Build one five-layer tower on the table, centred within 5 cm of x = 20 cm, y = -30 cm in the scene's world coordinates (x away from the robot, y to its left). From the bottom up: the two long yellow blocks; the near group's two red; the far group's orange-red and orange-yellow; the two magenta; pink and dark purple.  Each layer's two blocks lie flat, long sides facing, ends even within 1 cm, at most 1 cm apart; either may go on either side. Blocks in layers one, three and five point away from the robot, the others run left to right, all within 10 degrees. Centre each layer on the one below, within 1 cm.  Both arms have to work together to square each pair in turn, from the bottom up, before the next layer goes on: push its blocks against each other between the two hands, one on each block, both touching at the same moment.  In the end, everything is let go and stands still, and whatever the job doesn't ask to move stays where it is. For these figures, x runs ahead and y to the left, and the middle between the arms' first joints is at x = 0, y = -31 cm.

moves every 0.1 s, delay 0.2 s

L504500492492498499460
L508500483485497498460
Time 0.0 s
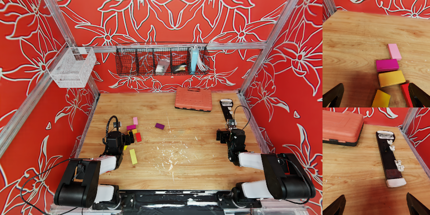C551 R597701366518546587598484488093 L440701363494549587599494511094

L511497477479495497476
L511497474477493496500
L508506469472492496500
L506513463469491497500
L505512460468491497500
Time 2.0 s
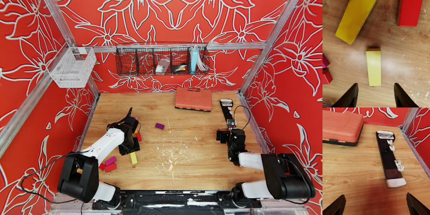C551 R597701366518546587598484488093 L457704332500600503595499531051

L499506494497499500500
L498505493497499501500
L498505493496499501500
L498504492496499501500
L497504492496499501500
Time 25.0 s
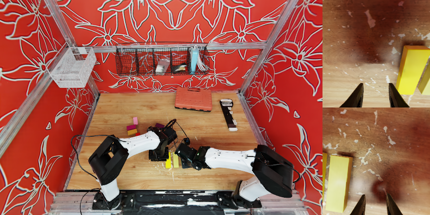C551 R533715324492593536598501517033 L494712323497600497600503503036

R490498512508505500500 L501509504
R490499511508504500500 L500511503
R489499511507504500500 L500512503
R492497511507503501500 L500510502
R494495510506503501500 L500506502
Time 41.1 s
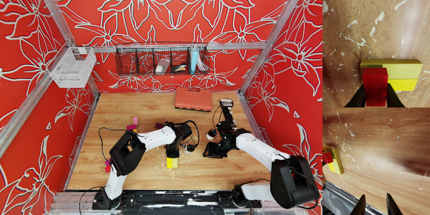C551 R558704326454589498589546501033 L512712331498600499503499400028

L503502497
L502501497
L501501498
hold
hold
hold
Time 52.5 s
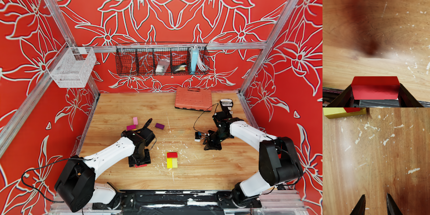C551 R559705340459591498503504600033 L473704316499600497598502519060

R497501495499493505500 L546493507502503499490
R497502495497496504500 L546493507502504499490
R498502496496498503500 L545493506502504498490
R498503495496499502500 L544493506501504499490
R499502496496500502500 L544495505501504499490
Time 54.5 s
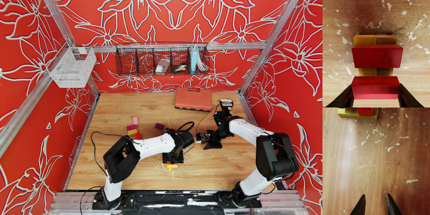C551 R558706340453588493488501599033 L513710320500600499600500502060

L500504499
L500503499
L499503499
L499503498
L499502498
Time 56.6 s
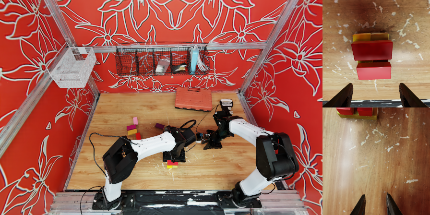C551 R558706340453588493488501599033 L514705320500600499600500495067

L498489489501530499466
L498489489501531498482
L498489490501530498500
L498489490501531497500
L500489491501531497500
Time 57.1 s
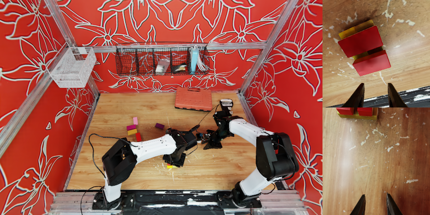C551 R558706340453588493488501599033 L514705315498600498593501463033

R486500502 L500489491501531497500
R472501503 L501490491501531497500
R460501505 L501491491501531497500
R453499507 L501491491501531497500
R453497512502502500500 L502492493501531496500
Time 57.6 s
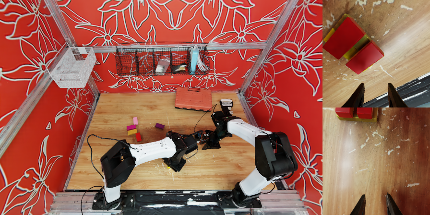C551 R554707339454588492488503599033 L513705311497600497575501434033

R453496513503503501500 L502493493501531496500
R453497513503504501500 L503495495501531495500
R453497512502504501500 L504496495501531495500
R452498512502504501500 L505496497502531495500
R451498512502503501500 L506497498502531495500
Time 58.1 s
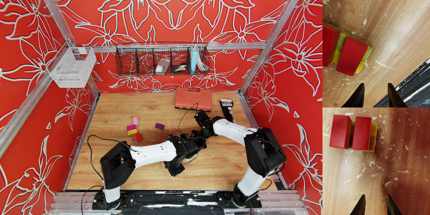C551 R537708340455589491486503599033 L512707308495600496548499412033

R465497510502503501500 L506494499502523494500
R468499508502503501500 L506495501501522494500
R471501507502503501500 L506495501501520495500
R470502506503502501500 L506495501501520495500
R475500505503501502500 L506494501501515495500
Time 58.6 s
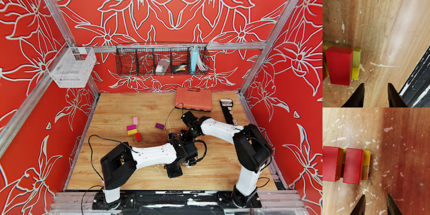C551 R523709342456589491488504599033 L511709306494600497521498402033

R479500504503501502500 L505498501501511495500
R481501506503501502500 L505501501501508496500
R481502506503501502500 L505502502501507496500
R481502504503500502500 L506502502501506496500
R482501503503500502500 L506502502501505496500
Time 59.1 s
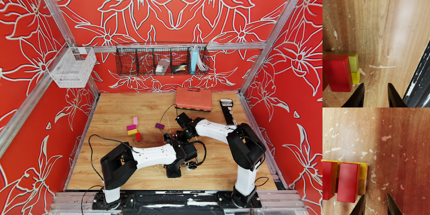C551 R517711341456589492489504599033 L511711306495600498508498400033

R482500504503500502500 L505503502501504496500
R482500504503500502500 L505504502500504497500
R483500504503499502500 L505505502500504497500
R486499504503499503500 L505503502500503497500
R488497505503500503500 L504502501500503498500
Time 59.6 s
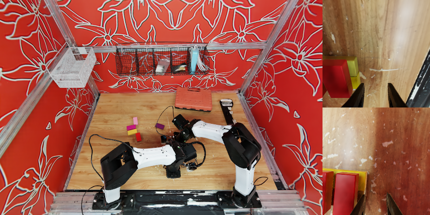C551 R513714341457590492490504599033 L512712307497600499504499400033

R490496505503500503500 L504500500500502498500
R490496504503500502500 L504500501
R491496503503499502500 L503500501
R491496503503499502500 L503500501
R492496503 L502500500
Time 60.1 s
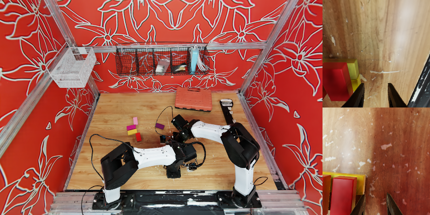C551 R512714341456589492490503599033 L512713307497600499503499400033

R494497503
R497498502
hold
hold
hold
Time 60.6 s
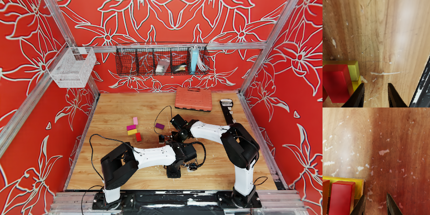C551 R510713342454589494489501599033 L513713307498600499502499400033

R500500499499500500540 L501499500500500500540
R501500499499500500540 L501499500500500500540
R500500499499500500529 L501499500500500500530
R501501499499500500508 L500499500500500500509
R501501498 L501499500500500500505
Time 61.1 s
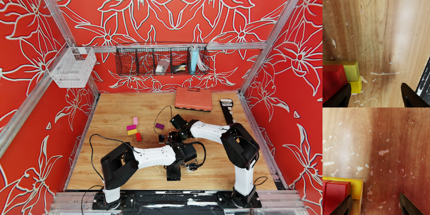C551 R510713342454589495489500599074 L513713307498600499502499400074

R502502497 L501499502
R502502497 L501499502
R502502497 L501499502
R502502497
R502502497
R501502496
R500500500500500500500 L500500500
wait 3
R500499500500500500460 L500499501500500500466
R500498500501500500460 L500498501500500499466
R499486502503500502471 L501490500501500497481
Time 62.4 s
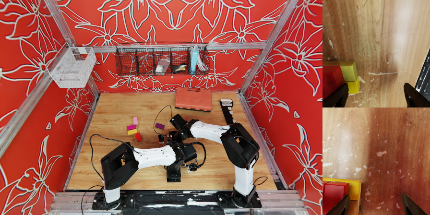C551 R509713343454589495489500599070 L513713306498600498501498400073

R498475504506500504492 L503481499501500494500
R498463505505500503500 L502468499500500496500
R497453505504500502500 L501457499499500498500
R511455506504500502500 L487460499499498499500
R526463506504500503500 L469470497498495500500
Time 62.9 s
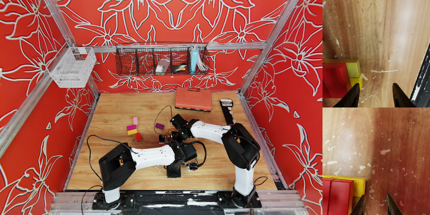C551 R510711341455589493489502599033 L513710307500600500501500400047

R540474499503500502500 L454481502498487502500
R548483496503500501500 L451488507497481503500
R542489491502503499500 L456494515497476502534
R534490490502506498500 L460497519497474501534
R526490492500513496500 L463498522498473500519
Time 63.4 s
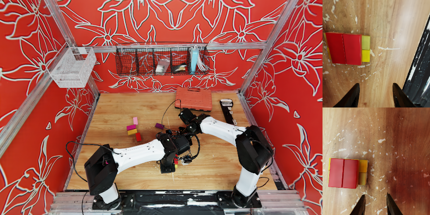C551 R521702342454589494492502600033 L504700311501600501513501401055

R524490495498519494500 L466497523498472500500
R524492497497524493500 L469498523498472500500
R526494498495527492500 L470498524498472500500
R527495497494528492500 L471499525499473499500
R526495494493528492500 L472499528500471499500
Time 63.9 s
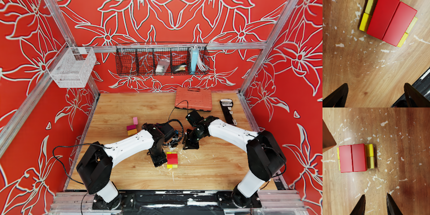C551 R530701338458591496509509599033 L491700322499600500545500411081

R526496494493528492500 L474499529500472499500
R526496495493529493500 L476499530500472499500
R526496495493529494500 L477500532499472499500
R525496495492529495500 L476500532499472499500
R524495494492529496500 L476500531499472499500
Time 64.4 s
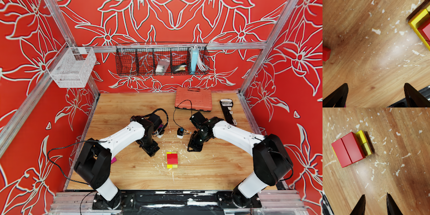C551 R537701334465593495540520589033 L479699334499600500573500432081

R524495494492529497500 L475500529499472499500
R523496493492529498500 L476500529499472499500
R522496493492528500500 L475500529499472499500
R520496493492528501500 L475500529499472499500
R519495493492528502500 L475500528498471499500
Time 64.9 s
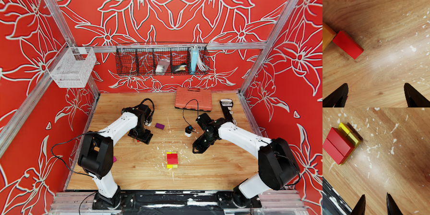C551 R545701331467594493569529567033 L469700349500600500592500460081

R518495493493528503500 L475501528498471499500
R518495493493527504500 L475501528498471499500
R517495493494526505500 L475502526498472499500
R515495494495524505500 L477502522497474499500
R511496495496519504500 L483502515497479499500
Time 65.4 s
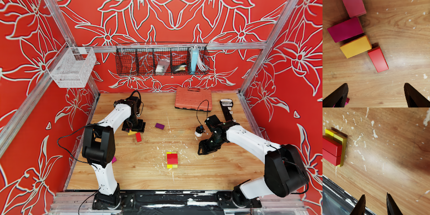C551 R552702328463592492586538535033 L458700363500600501600500494081

R509496497498517504500 L487505511497481499500
R508496498498515504500 L490507507497483499500
R509497498499514503500 L491509506497484499500
R507496500501512503500 L492508505498485499500
R506497500502510502500 L493507505498487499500
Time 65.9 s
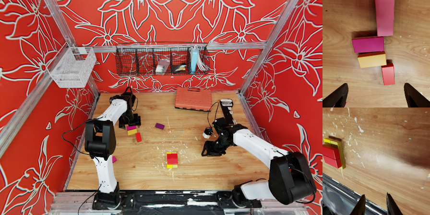C551 R556701326456590493589544510033 L452702370500600501599500517081

R505497502503506501500 L496504503499491499500
R504497504504504501500 L497505502499493499500
R503497505504502500500 L498507500499495499500
R503497505505502500500 L499510499499496499500
R502497505505501500500 L499512499499497499500
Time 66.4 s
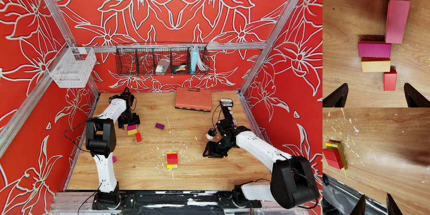C551 R557701324454588494589546500033 L450703372500600499597501526081

R502497505505501500500 L499511498498497499500
R502498504504501499500 L498510496498497499500
R502499503503501499500 L498509495497497499500
R502501502 L498508495498497499500
R502501502 L498507495498497499500
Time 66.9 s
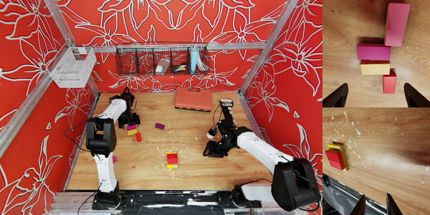C551 R557700325453588497588547501033 L450705373500600500596500527081

R502501501 L499507495498497499500
R502501501 L499505496498497499500
L500503498
L501502499
L501502498
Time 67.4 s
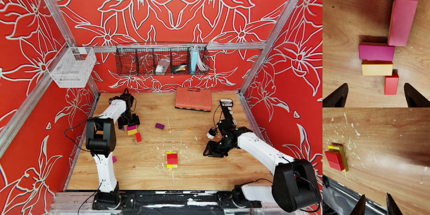C551 R558700325454589498589546501033 L449706372499600499596501529081

L501502499
hold
hold
hold
hold
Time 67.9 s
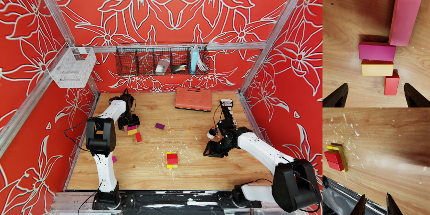C551 R558700326454589498589546501033 L449707372500600498595501530081

hold
L502508501
L503515502501501500500
L503517502
L503518501
L503514502
L502512502
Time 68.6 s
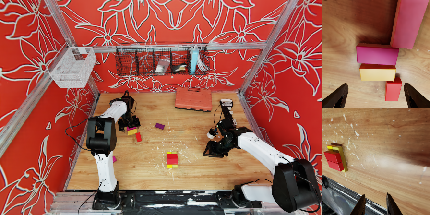C551 R558700326454589498589546501033 L449711371500600498595501530081

L502511502
L502508502
L503507501
L503507500
L502509499499501500500
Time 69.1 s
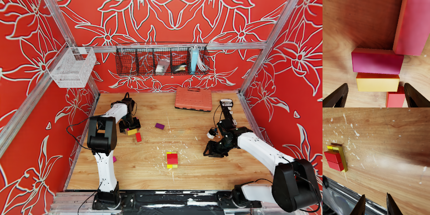C551 R558700326454589498589546501033 L449715372500600499595500530081

L502508499
L502506500
L502502500
L502500500
L502500500
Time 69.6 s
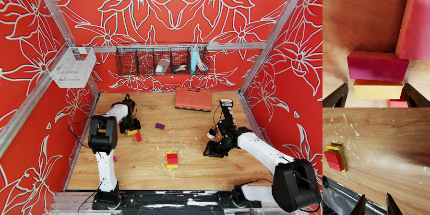C551 R558700326454589498589546501033 L449718371500600498595501530081

L503500500
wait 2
L501500500500501500464
L501501500500501500464
L501500500500501500481
L501500499500501500487
L500494498500501500487
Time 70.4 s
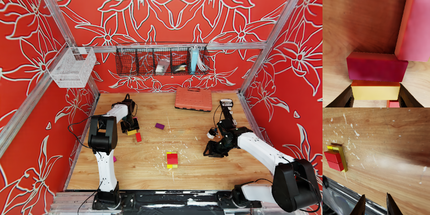C551 R558700326454589498589546501033 L449718372500600498595501530060

L500488497499500500487
L500479498
L500470500
L506462498501507500490
L512457495503514500490
L522461486503521500490
L528463482503526499490
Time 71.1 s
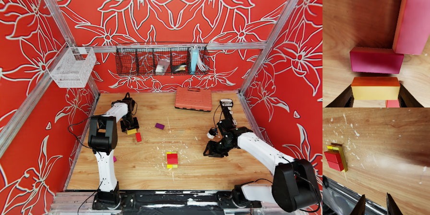C551 R558700326454589498589546501033 L450714371500600496596501528060

L531470479503528499490
L530478475501528499490
L530483474501528500490
L530484475501528500490
L531483476502528499490
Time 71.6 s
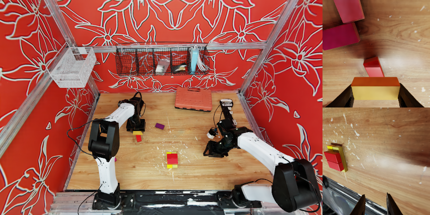C551 R558700326454589498589546501033 L463707364500600497600500496060

L530482477503528499490
L530482477503528499490
L530482478503528499490
L530483479503528498490
L529484478502528499490
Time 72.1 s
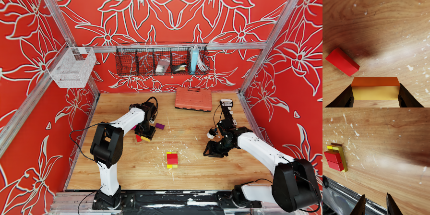C551 R558700326454589498589546501033 L477705354499600496592500460060

L529484477502528499490
L530484477502528499490
L530483478502528498490
L530482479502528498490
L530482480503527498490
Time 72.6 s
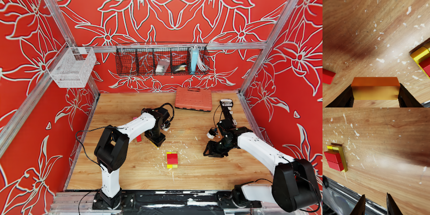C551 R558700326454589498589546501033 L490704344498600496571499430060

L533481481503528497490
L534481482503528497490
L534483483503528497490
L533487482502527498490
L533492481501528499490
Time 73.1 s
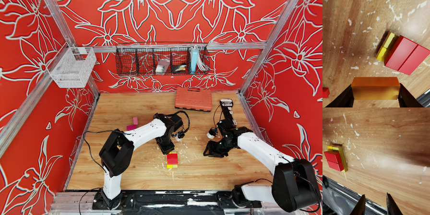C551 R558700326454589498589546501033 L503702334498600498542499409060

L530500483500526500490
L525504486500523500490
L520505490500519500490
L514506497501512498490
L511505502502507497490
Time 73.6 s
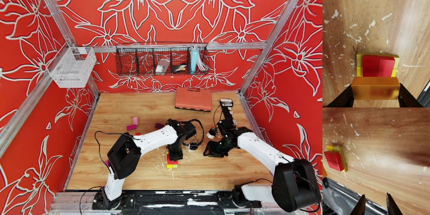C551 R558701326454589498589546501033 L515703326497600498510498401060

L508505504502503497490
L505508503
L503510502
L503510501
L503509501
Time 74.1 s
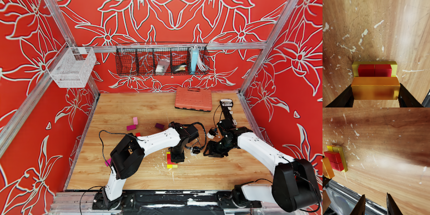C551 R558701326454589498589546501033 L518706325498600498503498400060

L503508501
L503505501
L502503501
L502501501
hold
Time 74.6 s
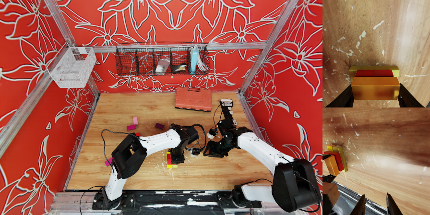C551 R558700326454589498589546501033 L518709325498600498502499400060

hold
hold
L501499501500501500514
L501498501500501499507
L501488501502501497500
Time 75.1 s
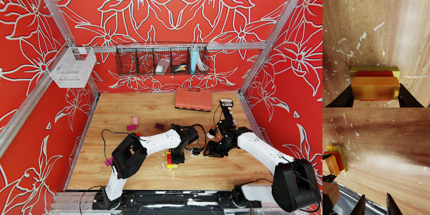C551 R558700326454589498589546501033 L518709325499600499502499400061

L501477501503500495500
L501466501502500497500
L501455501501500499500
L493453506501498499500
L484458511501495499500
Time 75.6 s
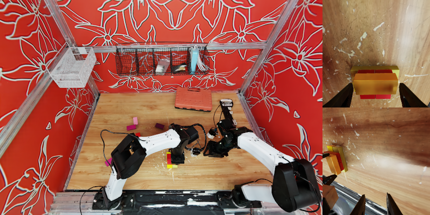C551 R558700326454589498589546501033 L519707325499600499501499400067

L471472512500488500500
L467479517500481500500
L468483519501475499483
L468487517501472499483
L470490516501471499491
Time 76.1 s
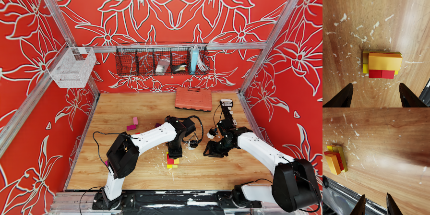C551 R558700326454589498589546501033 L513699330499600499511499401063

L471490517502471498500
L472489518503470498500
L472489519503470498500
L474489520504470498500
L474490520504470498500
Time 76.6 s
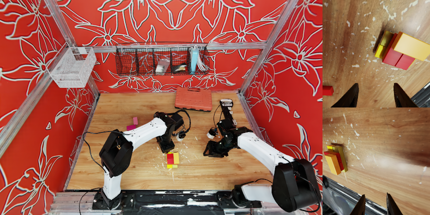C551 R558700326454589498589546501033 L501700335497600496543498410050

L473490520504470498500
L473490520504469498500
L473489520504469498500
L473490520504470498500
L473490520504470498500
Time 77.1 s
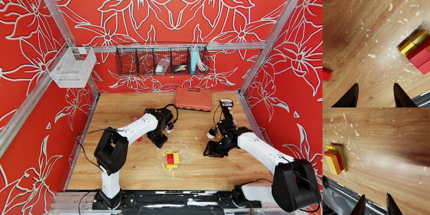C551 R558700326454589498589546501033 L491701342497600496572499430050

L472490520504470498500
L473490519504470498500
L473491519504470499500
L473492518503470499500
L472493519503470499500
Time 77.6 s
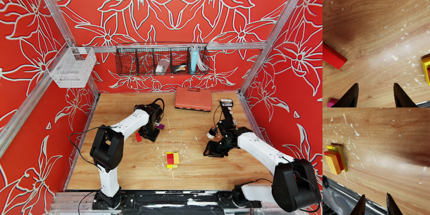C551 R558700326454589498589546501033 L480701349498600496591500459050

L472494520503469499500
L473495521503469499500
L475497522503470499500
L477498522502472499500
L483498519502478499500
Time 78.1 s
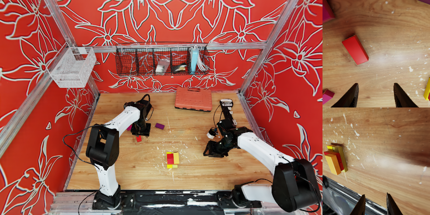C551 R558700326454589498589546501033 L469701355499600496600501493050

L487500516502480499500
L490501513503482500500
L491502512503483500500
L492502512503484500500
L493501509502487499500
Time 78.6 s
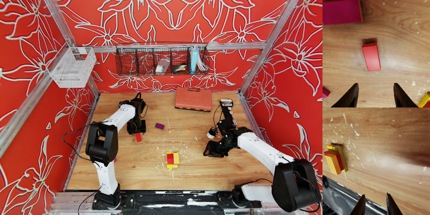C551 R558700326454589498589546501033 L463703359499600497599501517050

L495503507501491499500
L496505505501494500500
L496507503501495500500
L496507502500496500500
L496505501500496500500
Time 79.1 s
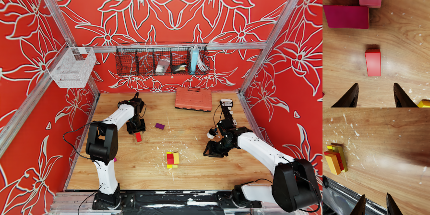C551 R558700326454589498589546501033 L462705362500600498597500526050

L497502502500496500500
L496501502500496500500
L496500501500497500500
L496500501500497500500
L496500501500497500500
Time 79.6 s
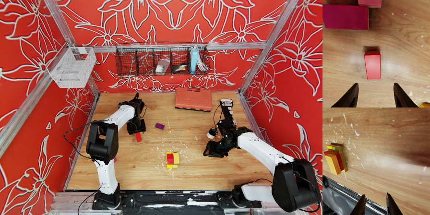C551 R558700326454589498589546501033 L462706362500600498596500527050

L497500501500497500500
L498500500
hold
hold
hold
L499509501
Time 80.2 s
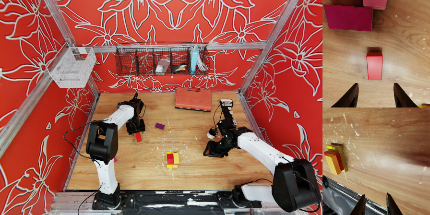C551 R558700326454589498589546501033 L461706362501600498596500529050

L498516503501499500500
L498517503
L499517503
L501513504
L501512504
